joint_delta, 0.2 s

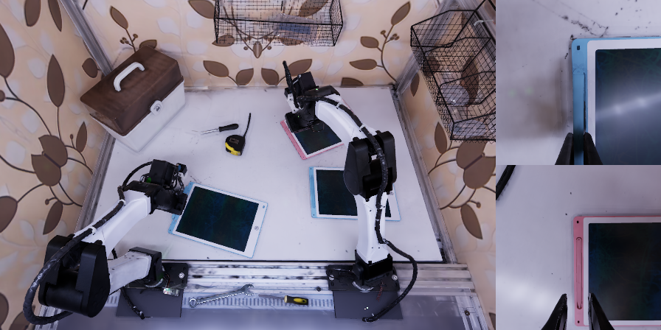R joints 19 127 110 -53 -2 -3, 486 -133 89, 33 15 -93, 39 -92 -1, 18. L joints -12 67 31 -38 0 5, 218 256 39, 27 -8 -96, -30 -95 0, 8. Camera -131 5 917, 49 3 -87, 2 -100 -2

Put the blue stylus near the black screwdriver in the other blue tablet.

R500500500500500500499 L491517479524497481492
